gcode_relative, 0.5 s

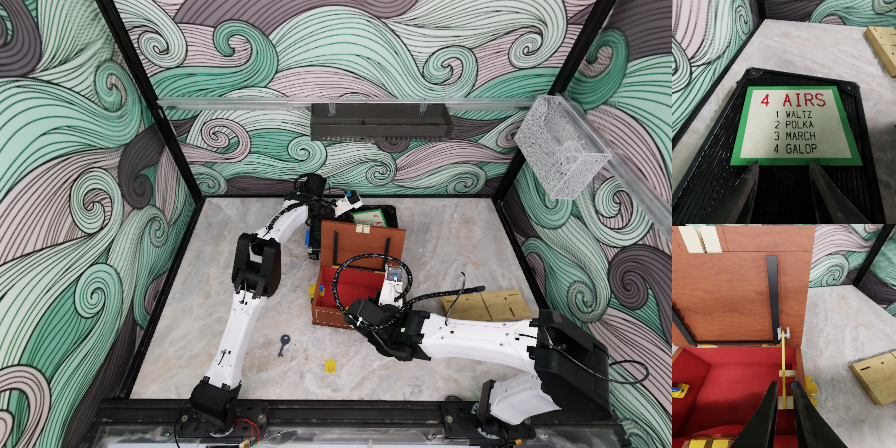R 263 -86 144, 89 -13 -44, -15 -99 -1, 17. L 544 -5 78, 16 -78 -61, -98 -20 0, 52. Camera -139 40 871, 65 1 -76, 0 -100 0

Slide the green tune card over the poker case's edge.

T1 G91 G1 X0.0 Y0.0 Z0.0 A0.0 B0.0 C0.0 S18.2
T2 G91 G1 X2.0 Y-12.1 Z-0.2 A-2.3 B-0.7 C-0.2 S52.4
